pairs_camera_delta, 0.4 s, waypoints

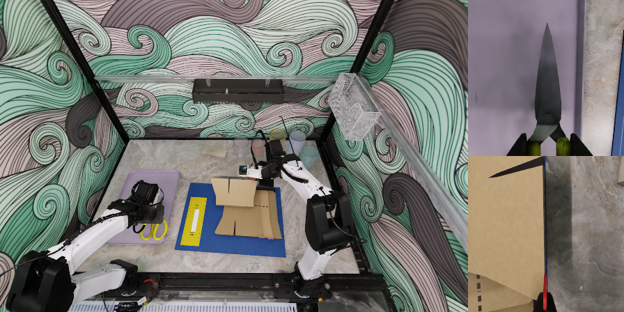R 95 99 901, -39 32 86, 6 -93 37, 2. L -318 244 860, -2 31 95, 100 1 2, 34. Camera 887, 0 -65 -76

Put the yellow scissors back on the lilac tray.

R: position x=+0 y=+0 z=+0 grip=-2 | L: position x=-47 y=-36 z=+26 rotation rx=+2.2 ry=+3.2 rz=+2.3 grip=-14
